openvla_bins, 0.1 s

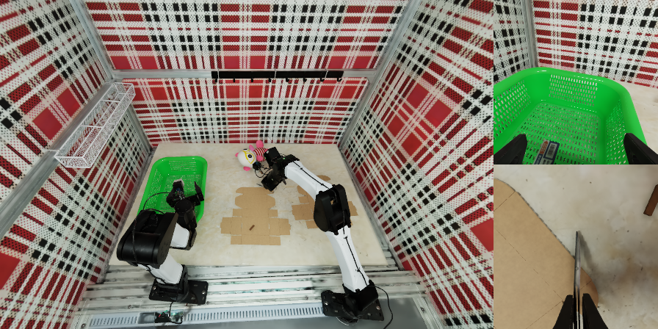R 100 107 990, -24 46 85, 65 -57 50, 7. L -267 99 867, -29 -67 69, 95 -27 14, 87. Camera 855, 2 -66 -75

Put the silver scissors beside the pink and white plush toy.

130 124 134 134 143 147 0 128 128 128 128 128 128 255
